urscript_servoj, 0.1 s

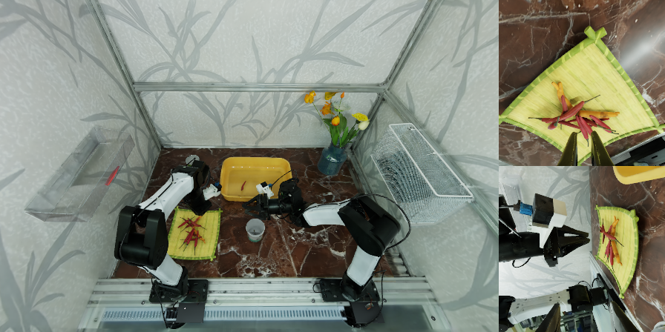R joints 39 104 45 41 -49 79, 257 65 151, 1 98 -20, -5 -20 -98, 43. L joints -10 91 68 -68 -1 31, 263 253 111, -2 1 -100, -67 -74 1, 12. Camera -128 59 868, 64 -1 -76, 0 -100 0
servoj([0.6771, 1.8122, 0.7850, 0.7110, -0.8585, 1.3751]) # right
rq_move(139) # right
servoj([-0.1767, 1.5919, 1.1912, -1.1790, -0.0230, 0.5451]) # left
rq_move(223) # left

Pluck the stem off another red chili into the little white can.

servoj([0.6815, 1.8028, 0.7583, 0.8314, -0.8812, 1.4345]) # right
rq_move(136) # right
servoj([-0.1013, 1.5756, 1.1796, -1.1640, -0.0131, 0.7691]) # left
rq_move(224) # left
